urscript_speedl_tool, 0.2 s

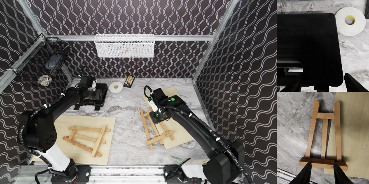R 105 639 316, -11 97 23, 91 0 42, 39. L -304 675 517, 0 82 58, 100 2 -3, 74. Camera 800, 0 78 63, 100 0 0

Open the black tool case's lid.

speedl(in_tool([0.000, 0.000, 0.000, 0.00, 0.00, 0.00]), a=5) # right
rq_move(147) # right
speedl(in_tool([0.001, -0.002, 0.004, 0.00, 0.00, 0.00]), a=5) # left
rq_move(82) # left
